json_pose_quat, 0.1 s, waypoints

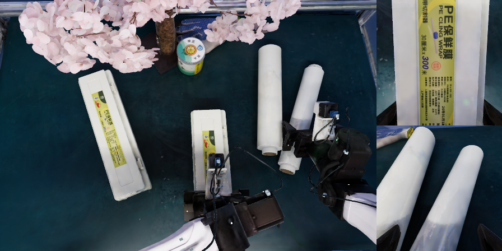R 371 -310 53, 82 8 -57, 5 -100 -6, 96. L 193 -60 75, 37 1 -93, 0 -100 -1, 97. Camera 151 3 769, 30 -1 -95, -3 -100 0
{"right": {"position": [0.371, -0.310, 0.053], "rotation": [0.039, -0.886, -0.009, -0.461], "gripper": 0.096}, "left": {"position": [0.193, -0.060, 0.075], "rotation": [0.003, -0.982, -0.001, -0.188], "gripper": 0.097}}

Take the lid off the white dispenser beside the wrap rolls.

{"left": {"position": [0.193, -0.059, 0.075], "rotation": [0.004, -0.982, -0.002, -0.188], "gripper": 0.046}}
